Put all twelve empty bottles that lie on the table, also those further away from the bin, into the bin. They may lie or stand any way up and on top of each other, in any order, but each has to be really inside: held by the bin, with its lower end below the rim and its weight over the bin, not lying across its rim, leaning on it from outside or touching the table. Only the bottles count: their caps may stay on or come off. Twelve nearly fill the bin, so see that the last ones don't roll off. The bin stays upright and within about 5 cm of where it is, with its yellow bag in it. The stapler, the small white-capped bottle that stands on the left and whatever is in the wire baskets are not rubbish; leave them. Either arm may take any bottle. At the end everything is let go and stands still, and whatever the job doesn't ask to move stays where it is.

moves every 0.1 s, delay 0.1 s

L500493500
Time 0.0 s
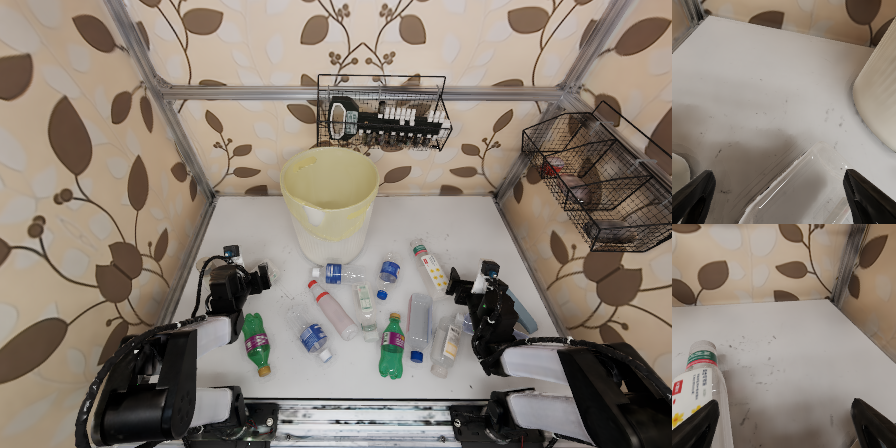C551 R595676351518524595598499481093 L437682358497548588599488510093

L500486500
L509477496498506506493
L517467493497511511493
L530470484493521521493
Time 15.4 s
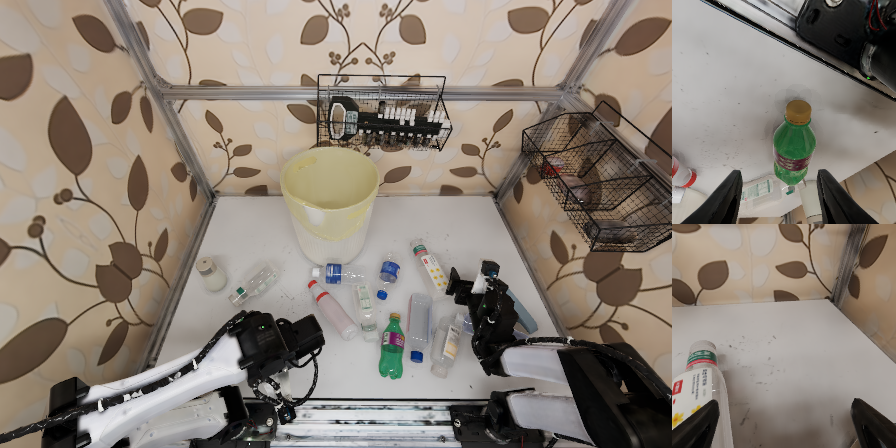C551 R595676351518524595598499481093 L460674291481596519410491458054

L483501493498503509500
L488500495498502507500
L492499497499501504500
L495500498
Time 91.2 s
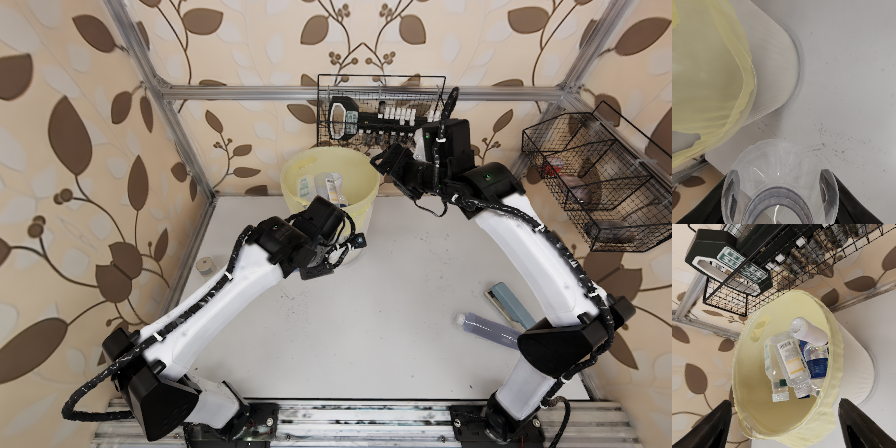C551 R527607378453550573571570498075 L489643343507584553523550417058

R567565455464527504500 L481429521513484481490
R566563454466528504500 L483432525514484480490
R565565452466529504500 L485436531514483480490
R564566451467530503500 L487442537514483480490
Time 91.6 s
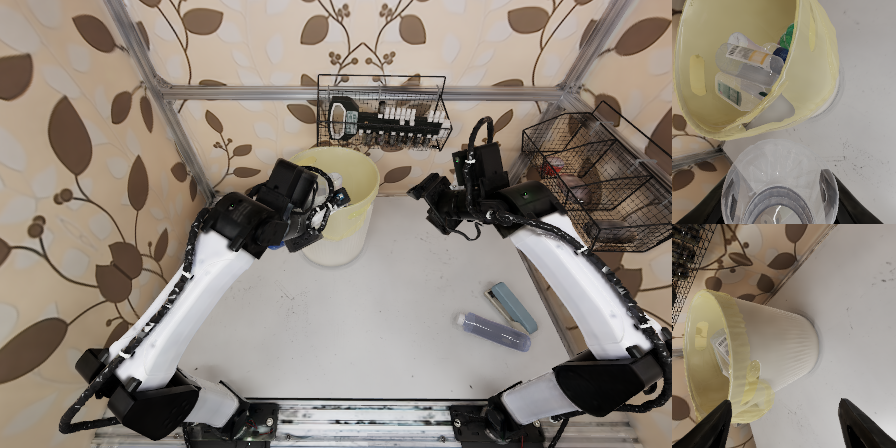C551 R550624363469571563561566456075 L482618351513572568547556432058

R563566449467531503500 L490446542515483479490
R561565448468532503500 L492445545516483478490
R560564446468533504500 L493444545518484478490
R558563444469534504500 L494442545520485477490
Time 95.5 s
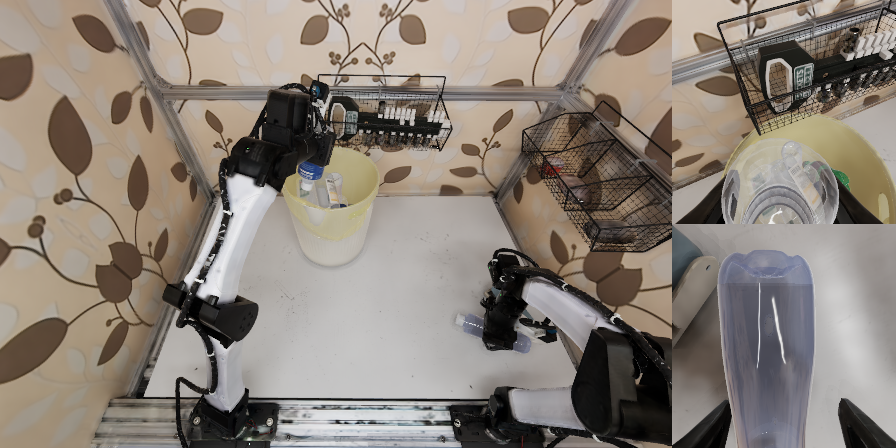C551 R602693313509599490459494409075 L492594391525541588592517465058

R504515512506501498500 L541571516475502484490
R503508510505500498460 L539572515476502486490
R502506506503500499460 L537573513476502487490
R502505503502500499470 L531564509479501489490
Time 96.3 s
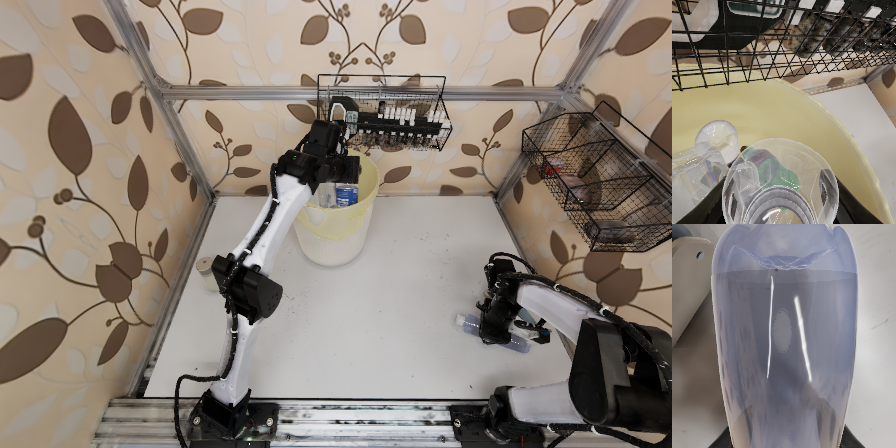C551 R602699315510599493458498409043 L510627401541561568591477466058

R497484498 L508520500494501499524
R492466494502499499490 L506516499495501500519
R488451491503498499490 L505515499496501501500
R482433502509490499490 L504510498497502502500
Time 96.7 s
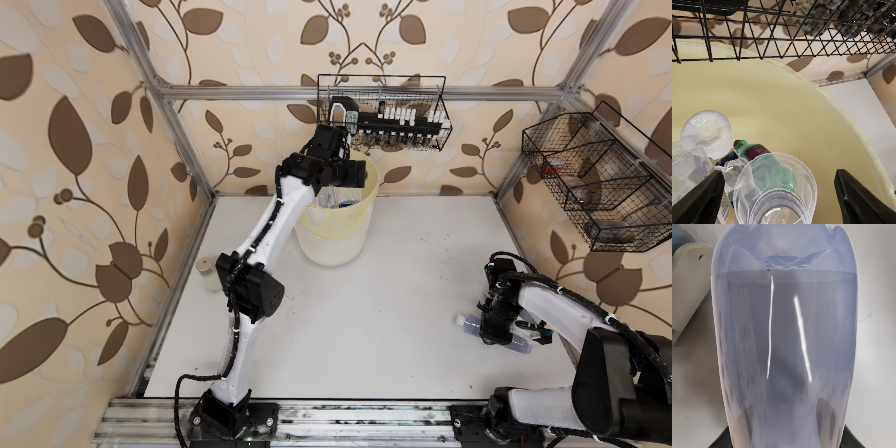C551 R601695314511599495459500409043 L511630401542563566591475467080

R477424509513484500490 L502505497499502502500
R474427524517476500490 L492499496501501505500
R473433535519470499490 L482495495501501507500
R472442546521465497490 L464484497504498508500
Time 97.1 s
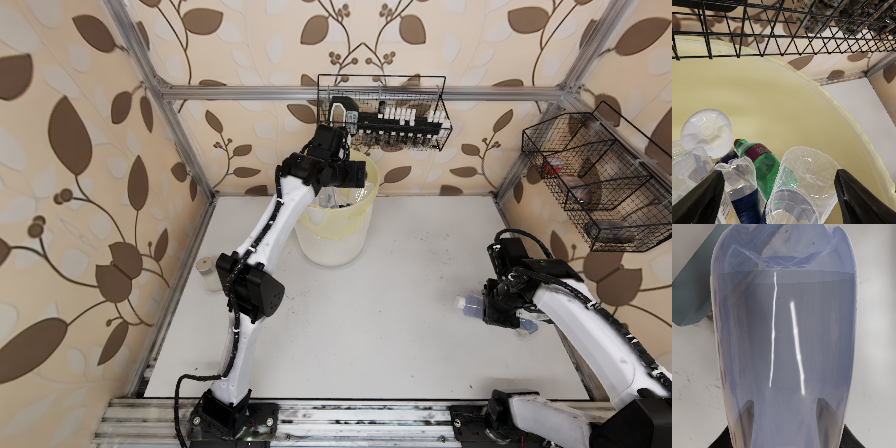C551 R594672321510598515474517405043 L511631400541564565591475467080

R470445554523462496490 L449472498506495509500
R467445560525461494490 L445454502511493506500
R464445566526460493490 L452442505516493503500
R460442569528459491490 L470438495516498501500
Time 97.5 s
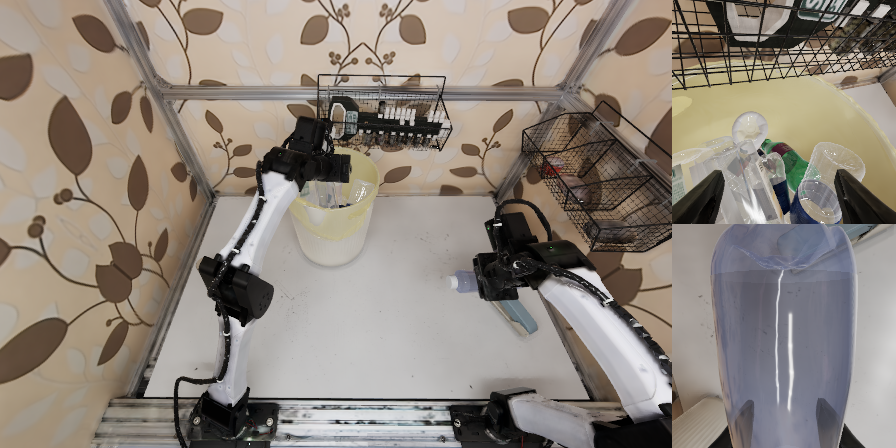C551 R585656335505593537508536407043 L498623401535561571594481470080

R458439570529459490490 L482433486517502499500
R454435567529460488490 L482436472514508499500
R451431565530460487490 L476443460511511501500
R447429561530460485490 L467456451508514503500
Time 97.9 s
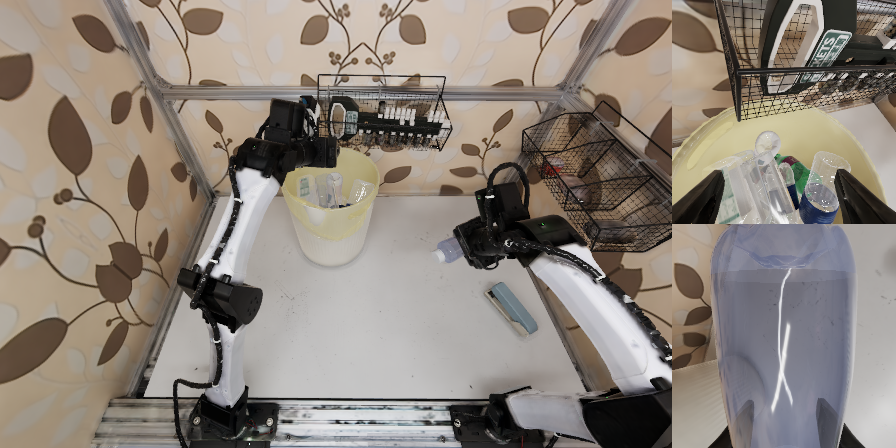C551 R574641354496583556545552427043 L491605397536550579593484467080

R446428557530461484490 L463471447505515505500
R443428553530461483490 L463484446502516506500
R441428549530462482490 L465490446502517507500
R438430546532463481490 L466496445501516507500
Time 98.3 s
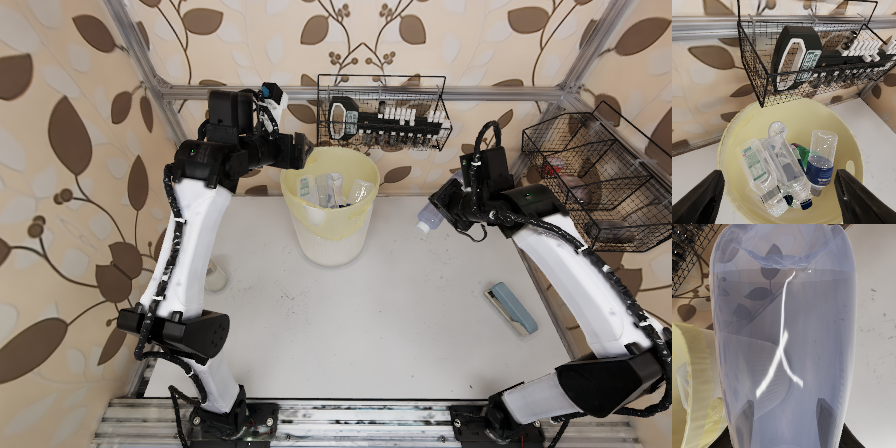C551 R559624370484570570574555462043 L476592381542544579590489458080

R435432543533465481490 L466500443501515506500
R431438541534467482490 L470500445502514505500
R428440541536469484490 L472500448503513504500
R432448538534474488490 L480502456503511503500
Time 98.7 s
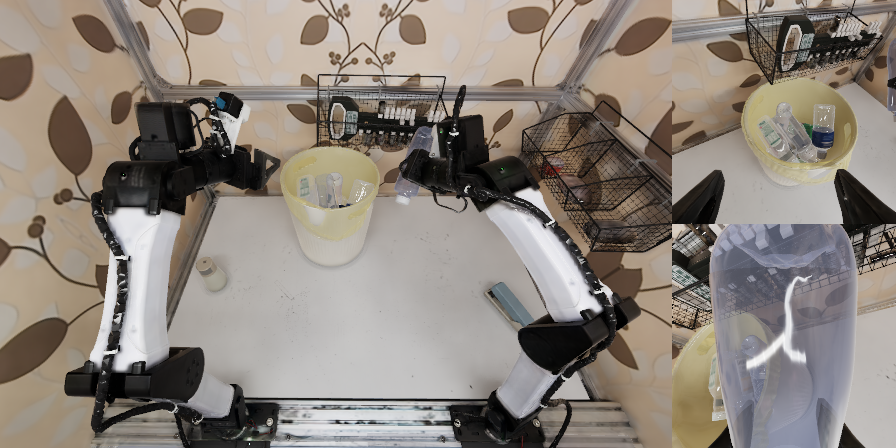C551 R540609384471555579590544502043 L461588364546543578587495451080

R436453534533479491490 L484504463502510502500
R450460525528484495490 L492506473501509502500
R461463518524488498490 L496506481500507501500
R476466510519492501490 L502508489499507500500
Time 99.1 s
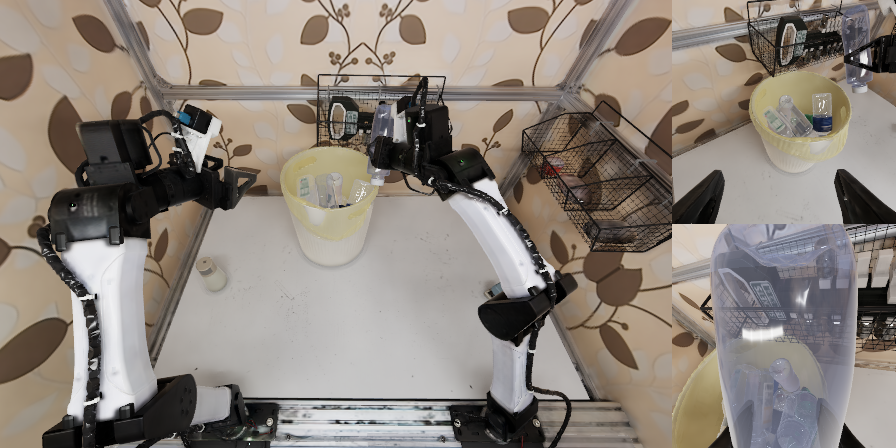C551 R523603394461542582591531527043 L454587353548540578585500448080

R485467506516494503490 L503508494498505500500
R490470502513495503490 L503507497497504500500
R491473501511495504490 L503506497497504500500
R491475500510496504490 L503506497497503500500
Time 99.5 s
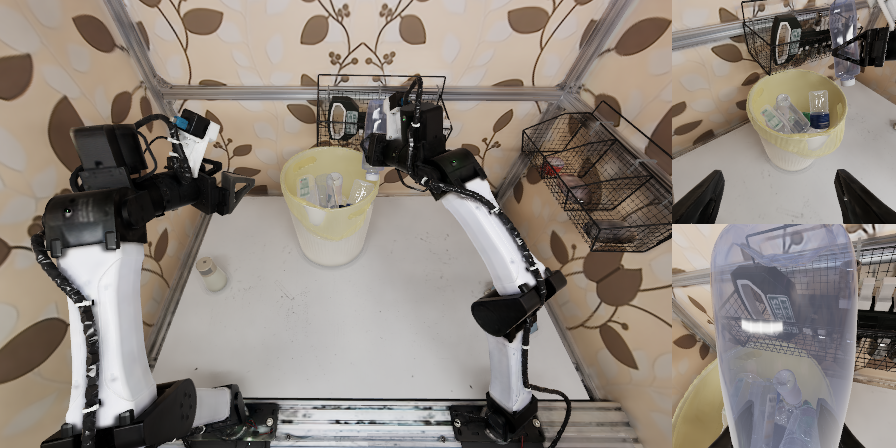C551 R520601396460537584591527532043 L454587351550540577584501446080

R491475500510496504490 L503505498498503500500
R492478500508497503490 L502504500
R494482499507497503490 L501503500
R496486499505498502490 L500502501
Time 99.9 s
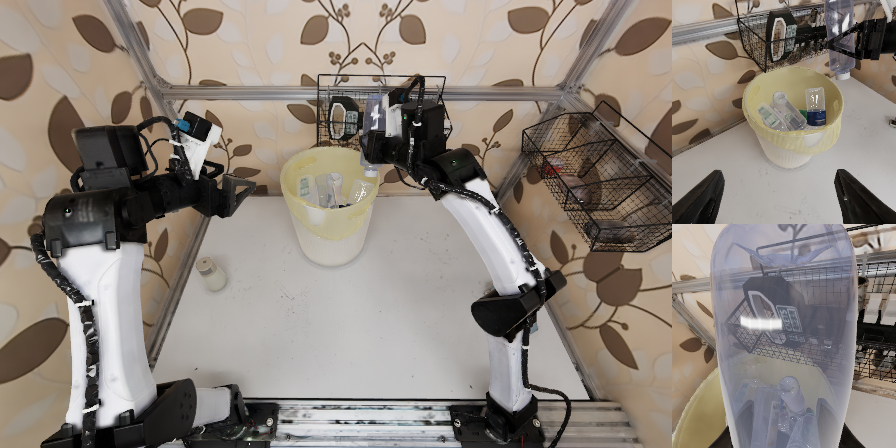C551 R519598396457532584590527536043 L454588351551541575583500444080

R498492500503499502490 L499502502
R500497500
hold
hold
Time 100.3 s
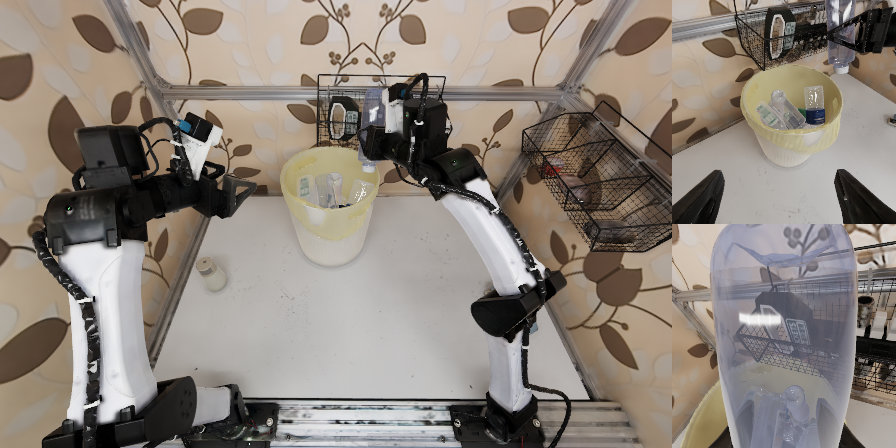C551 R518595397455527585588527538043 L454589351552542575582500443080

R501501499
R502500498
R502500498
R502500498
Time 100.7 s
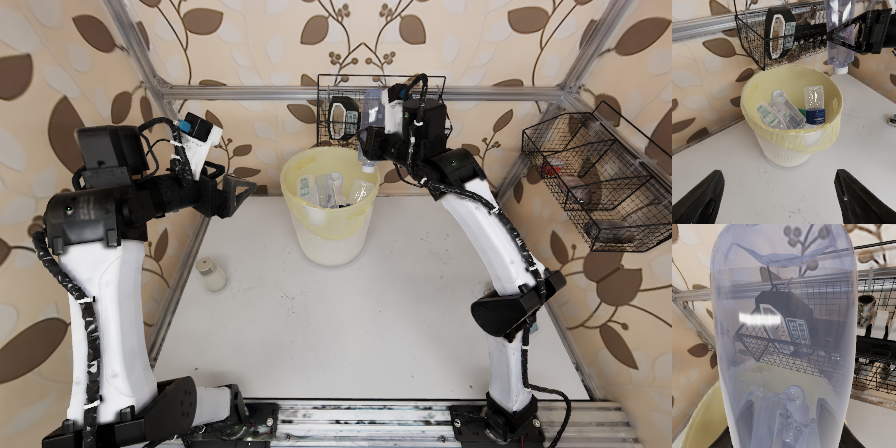C551 R518596397455528585588527538043 L454589351552542575582500443080

R502496498
R502493497
R502492497
R502493498
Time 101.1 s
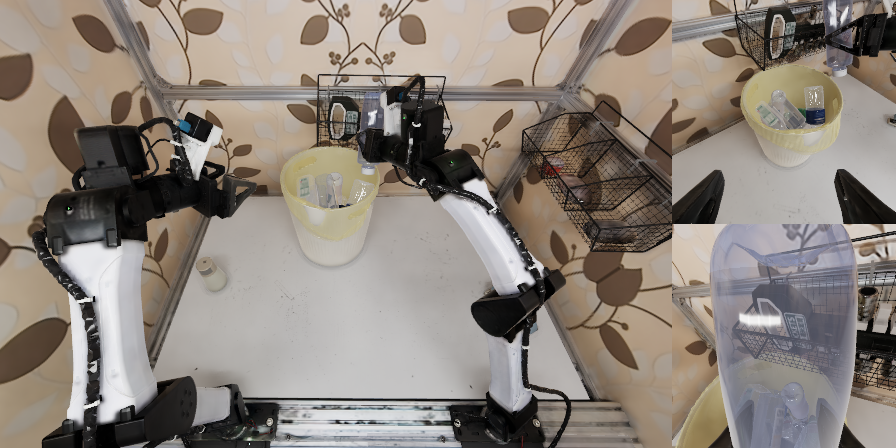C551 R517597397455529584589527538043 L454589351552542575582500443080

R502494498
R501496499
R501498500
hold
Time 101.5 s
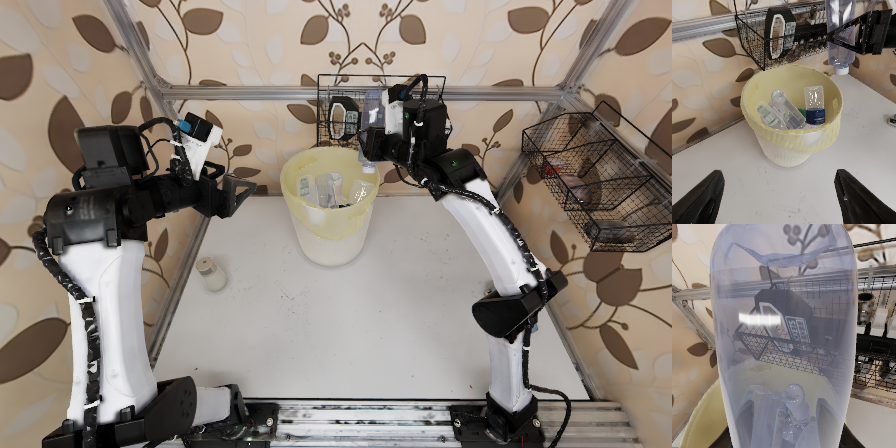C551 R518595396455528585588527538043 L454589351552542575582500443080

hold
hold
R494505501499497499490
R487509501499494499490
R471524501498488496490
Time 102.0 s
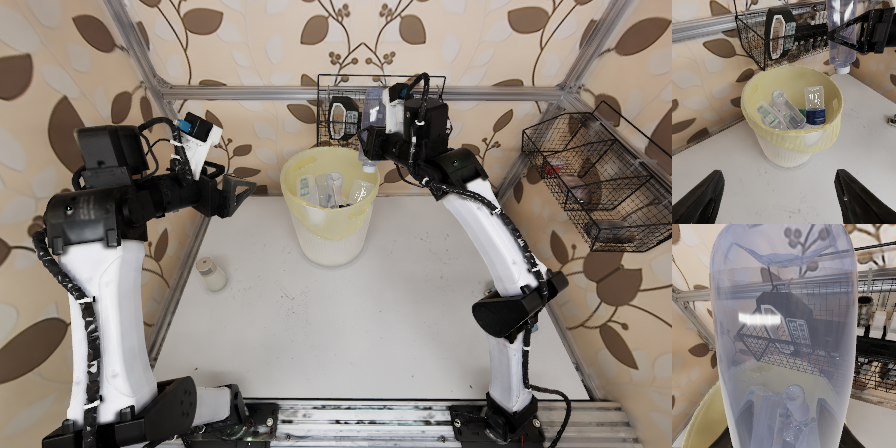C551 R518594396454527585588527539043 L454589351552542575582500443080

R456544504495484493490
R442564504493479491490
R435580506491475489490
R443591504487476488490
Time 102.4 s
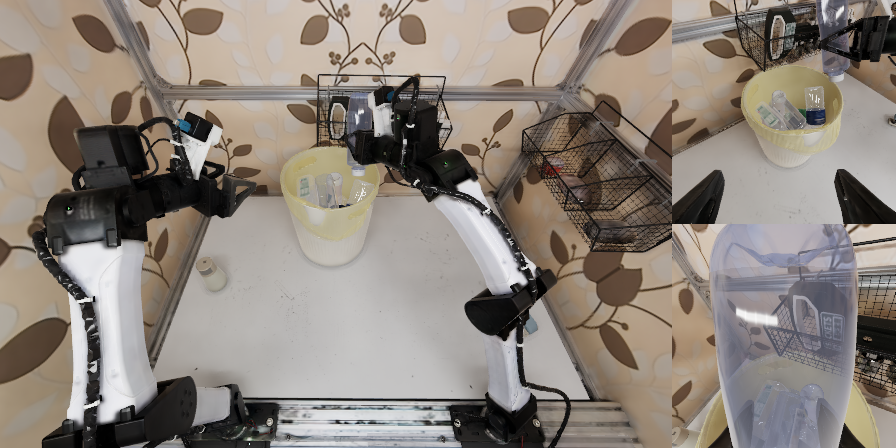C551 R510596394445527579583527548043 L454589351552542575582500443080

R452592502486477488490
R468582499485482490490
R480571496485485491490
R488554497488489494490
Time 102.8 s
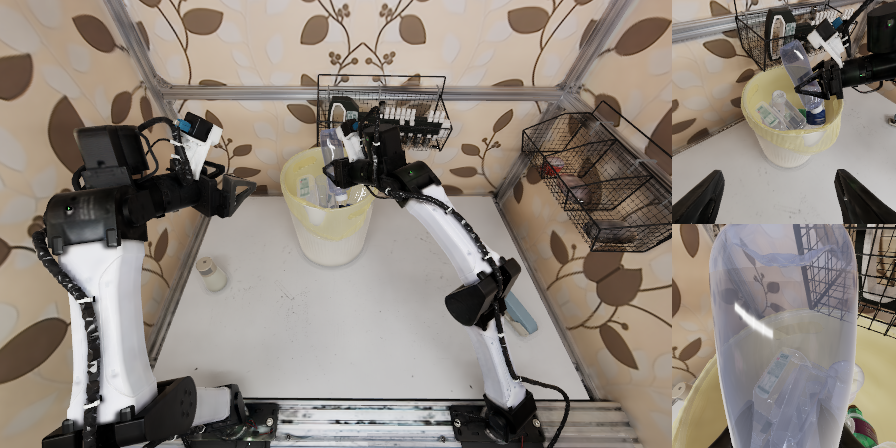C551 R495621394433544560574527562043 L454589351552542575582500443080

R493544498490492495490
R496537501492495496530
R496535503493496496530
R497533504494497496520
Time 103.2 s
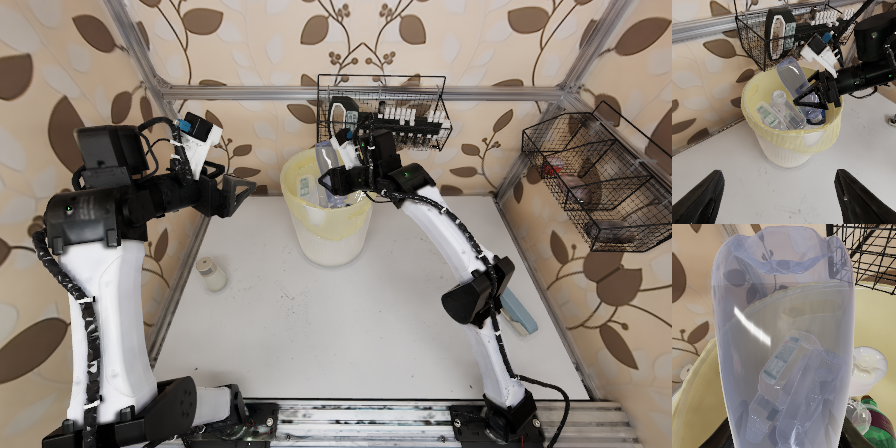C551 R493626392430548553570529565061 L454589351552542575582500443080

R497532505495498496500
R497524506498499496500
R497516506500500497500
R501495505506501498500
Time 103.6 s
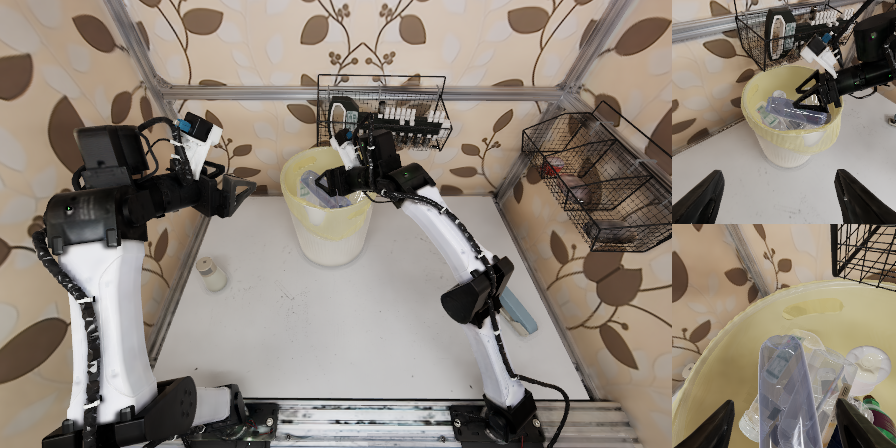C551 R493626392430548552569530565071 L454589351552542575582500443080

R506474504512503500500
R523455493515502499500
R539439481516500497500
R557437470514498495500
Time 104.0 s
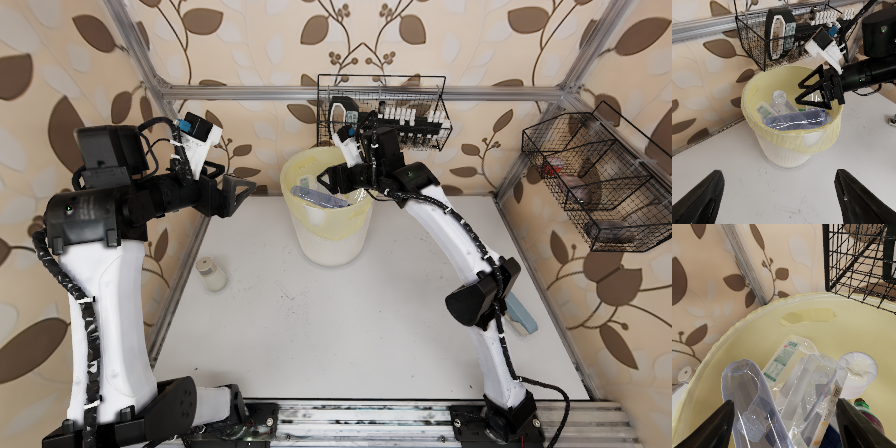C551 R496620391431545557571525566071 L454589351552542575582500443080

R568446467511497493500
R574472463504496490500
R570491462500495488500
R565505460498494488500
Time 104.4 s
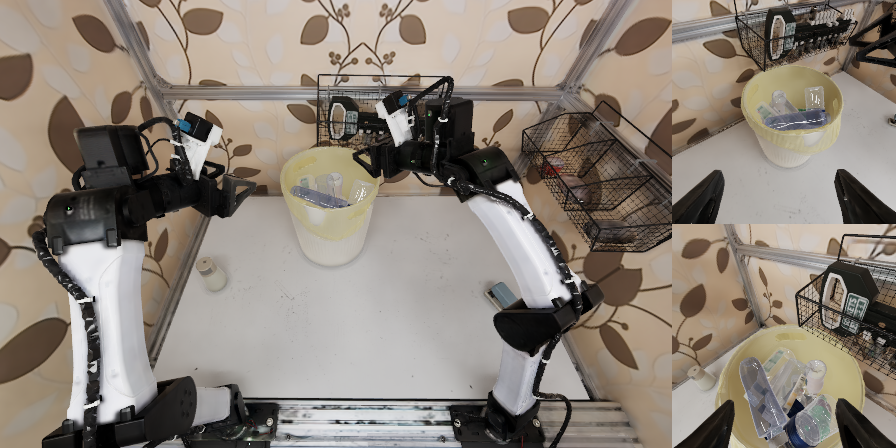C551 R519593379432536564572512569071 L454589351552542575582500443080

R563507458497494488500
R556508461498495490500
R548506465499495492500
R532512474497495494500
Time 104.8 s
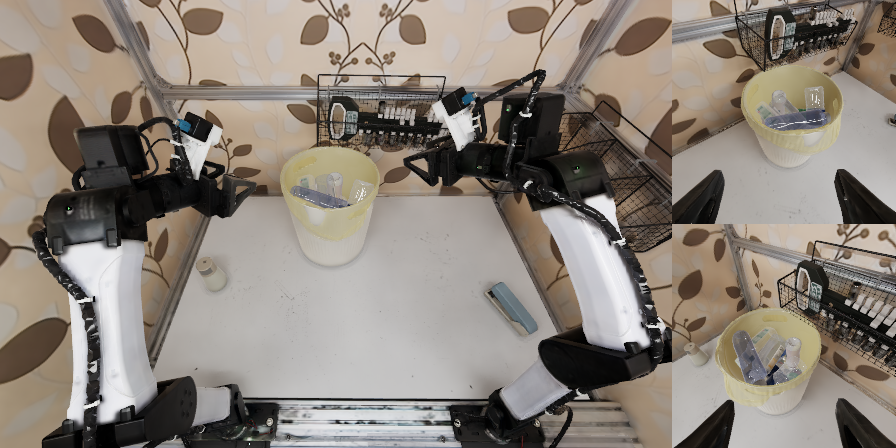C551 R542587366436538566573504568071 L454589351552542575582500443080

R520516484496495495500
R507522494494495496500
R500525501493496497500
R498523503493497497500
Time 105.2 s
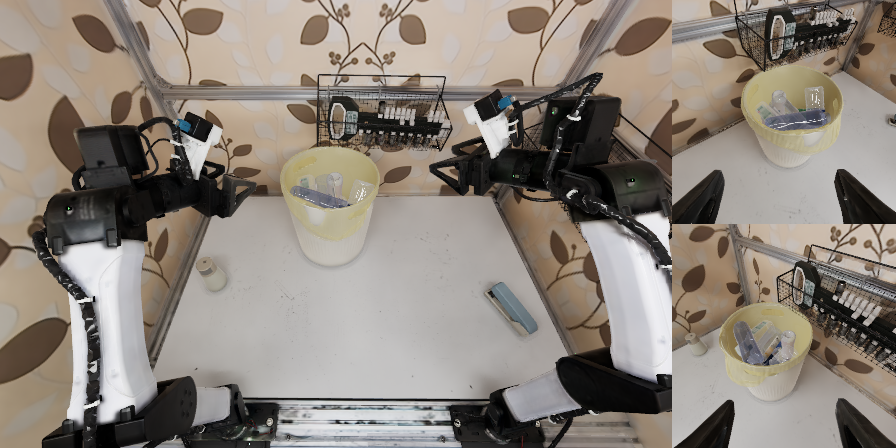C551 R550585359436538566572500570071 L454589351552542575582500443080

R498520504494497498500
R499518504494498498500
R499517505495498498500
R499517505495498498500
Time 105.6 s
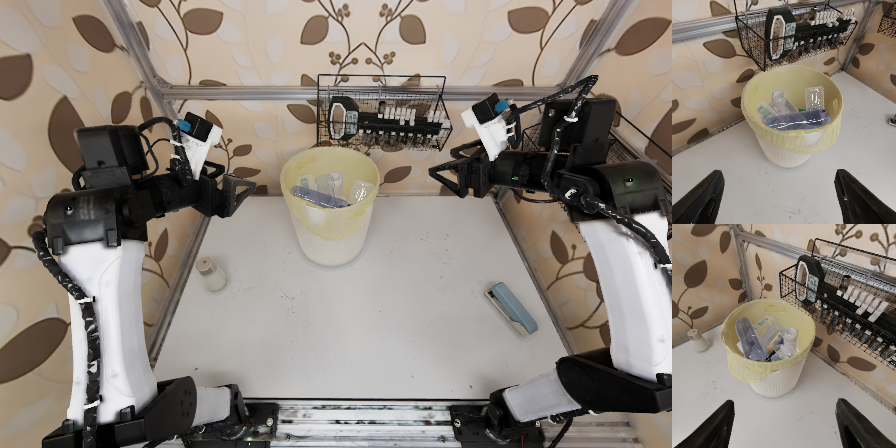C551 R550586359435540565571500571071 L454589351552542575582500443080

R499515506496499499500
R498512506496499499500
R499507504
R500501502
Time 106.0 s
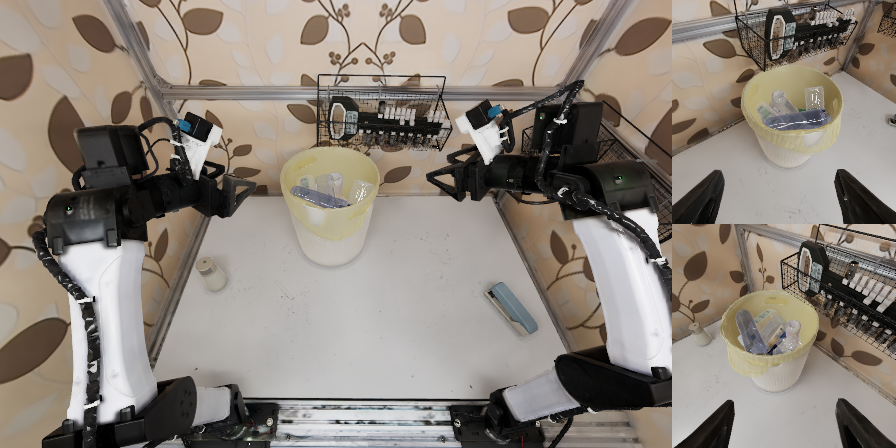C551 R550590360435544562570502572071 L454589351552542575582500443080

R500495499
R500492498
R500493498
R500495498
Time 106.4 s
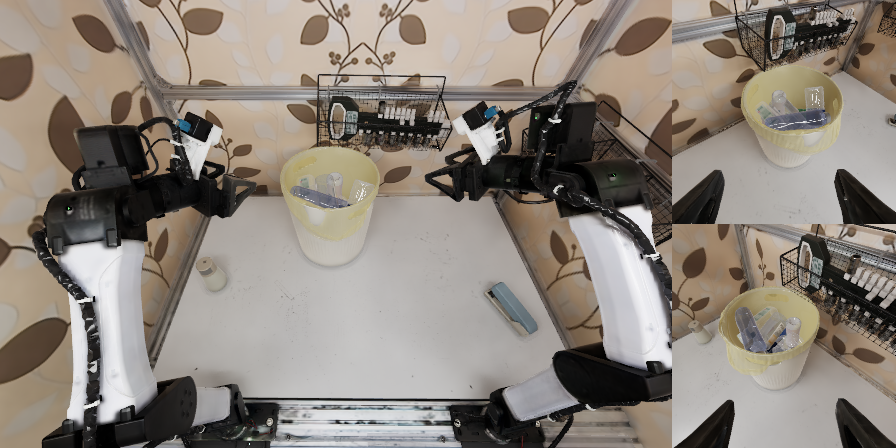C551 R550591360435545561570503572071 L454589351552542575582500443080

R500498499
R500498499
R500498499
R500498499
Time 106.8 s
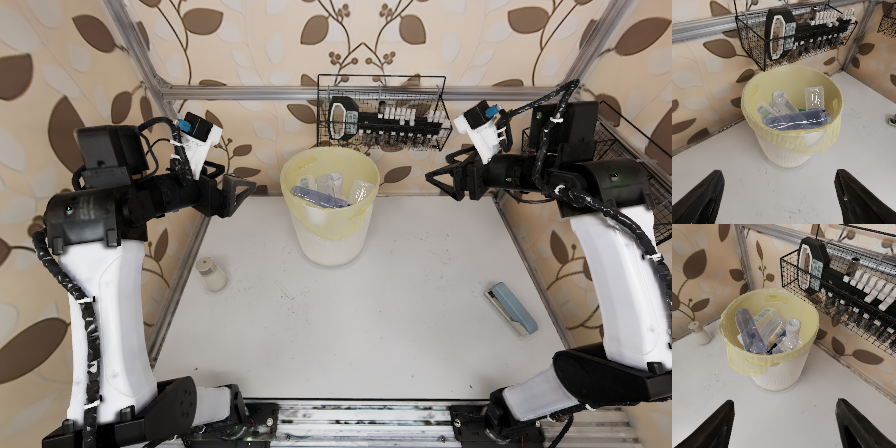C551 R550591360435544562570502572071 L454589351552542575582500443080

R500498499
R500498499
R500498499
hold
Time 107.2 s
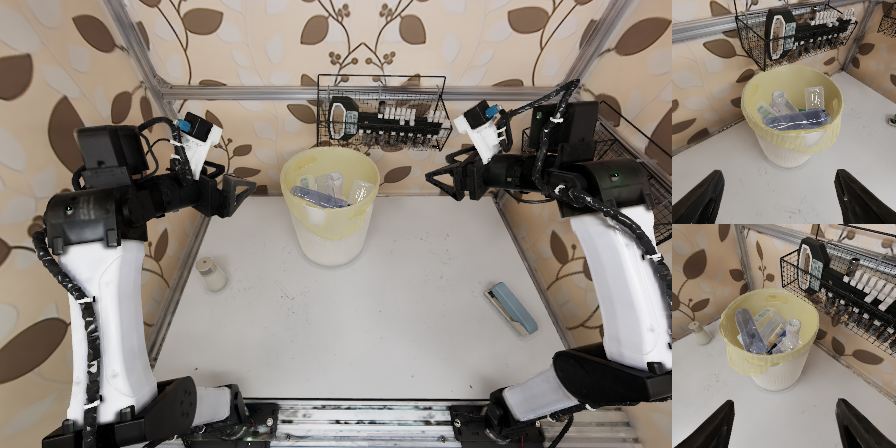C551 R550591360435544562570502572071 L454589351552542575582500443080

hold
hold
hold
hold
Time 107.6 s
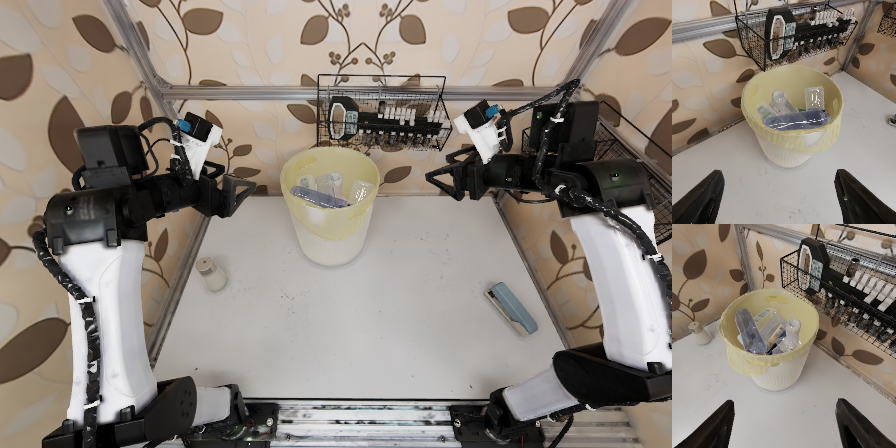C551 R550590360435544562570502572071 L454589351552542575582500443080

done
